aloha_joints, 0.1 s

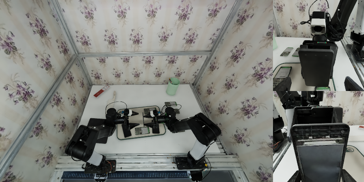R joints 26 102 32 59 -63 -8, 255 -8 146, 1 100 -9, 100 -1 -1, 57. L joints -19 89 28 53 67 6, 251 50 183, 5 -100 -6, -100 -5 2, 78. Camera -123 60 899, 67 -2 -75, -4 -100 -1
[-0.337, 1.551, 0.486, 0.924, 1.176, 0.108, 0.86, 0.454, 1.773, 0.553, 1.033, -1.093, -0.147, 0.63]

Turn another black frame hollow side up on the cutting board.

[-0.248, 1.365, 0.551, 0.307, 1.098, 0.356, 0.86, 0.477, 1.674, 0.744, 0.347, -1.001, -0.536, 0.57]
